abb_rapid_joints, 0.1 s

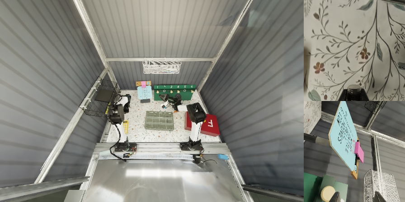R joints 16 116 61 61 -49 -107, 453 -38 205, 41 91 7, -35 9 93, 38. L joints 1 115 85 -65 -22 -103, 350 371 49, -10 38 -92, 98 21 -2, 15. Camera -147 49 897, 61 1 -79, -1 -100 -2
T_ROB_R: MoveAbsJ [16.1,115.6,61.3,60.6,-49.1,-106.9], vmax, fine, tool0;
T_ROB_R: g_MoveTo 37.5;
T_ROB_L: MoveAbsJ [0.6,115.2,84.5,-65.2,-22.0,-102.5], vmax, fine, tool0;
T_ROB_L: g_MoveTo 15.1;

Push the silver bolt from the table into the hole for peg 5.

T_ROB_R: MoveAbsJ [15.0,107.2,54.3,49.3,-42.2,-108.9], vmax, fine, tool0;
T_ROB_R: g_MoveTo 38.0;
T_ROB_L: MoveAbsJ [-3.9,111.6,88.1,-71.6,-20.1,-106.8], vmax, fine, tool0;
T_ROB_L: g_MoveTo 0.0;
